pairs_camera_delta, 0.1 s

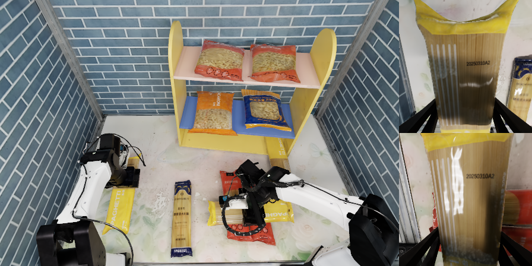R 160 286 817, -22 65 72, -2 -75 67, 79. L -270 182 835, 0 44 90, 100 -2 1, 80. Camera 882, -1 -64 -77

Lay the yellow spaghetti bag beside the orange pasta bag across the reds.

R: position x=-3 y=-4 z=+3 rotation rx=+0.9 ry=-0.5 rz=+0.6 grip=-10 | L: position x=+0 y=+0 z=+0 rotation rx=-0.1 ry=+0.0 rz=+0.0 grip=-11
